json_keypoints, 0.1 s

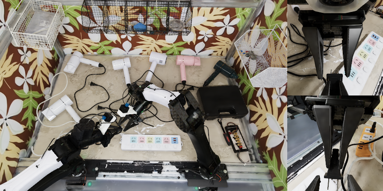R 179 93 111, -69 64 -34, 71 69 -15, 41. L 158 120 124, 48 -69 -54, -74 -65 18, 15. Camera -119 -17 898, 52 2 -86, 2 -100 -1
{"right": {"points": [261.9, 17.1, 151.0, 157.0, 72.3, 115.0, 200.0, 114.5, 106.0]}, "left": {"points": [101.0, 203.0, 188.5, 145.2, 108.3, 127.0, 171.3, 131.1, 120.8]}}

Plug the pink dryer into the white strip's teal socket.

{"right": {"points": [277.5, -6.4, 161.6, 174.7, 52.6, 125.2, 220.5, 93.6, 115.7]}, "left": {"points": [92.7, 213.8, 199.5, 141.9, 125.3, 134.3, 156.6, 138.4, 130.7]}}
